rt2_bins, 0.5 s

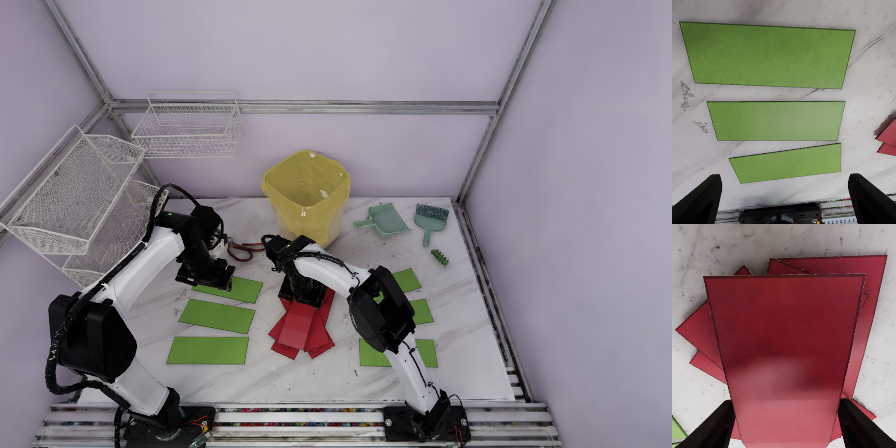R 292 1 56, -1 -1 -100, -28 -96 1, 73. L 298 239 142, -2 1 -100, -19 -98 0, 85. Camera -109 -81 905, 63 -1 -78, 0 -100 1

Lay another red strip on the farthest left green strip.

0 128 128 127 128 128 128 68 128 128 128 128 128 128 20
